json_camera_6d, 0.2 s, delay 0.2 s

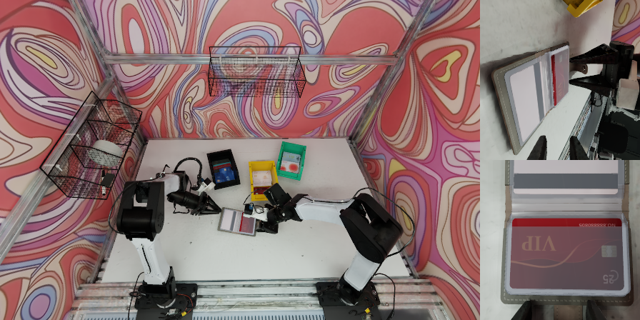R 75 262 902, -52 50 69, 16 -74 65, 43. L -91 201 881, 87 41 29, 47 -48 -74, 16. Camera 878, 0 -64 -77
{"right": {"position": [0.075, 0.262, 0.902], "rotation": [-0.838, -0.447, -0.312, 0.155, -0.744, 0.650], "gripper": 0.043}, "left": {"position": [-0.091, 0.201, 0.881], "rotation": [0.161, -0.775, 0.611, 0.475, -0.482, -0.736], "gripper": 0.016}}

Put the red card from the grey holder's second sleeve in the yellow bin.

{"right": {"position": [0.068, 0.253, 0.896], "rotation": [-0.728, -0.524, -0.442, 0.152, -0.752, 0.641], "gripper": 0.044}, "left": {"position": [-0.072, 0.217, 0.894], "rotation": [0.157, -0.754, 0.638, 0.427, -0.531, -0.732], "gripper": 0.015}}
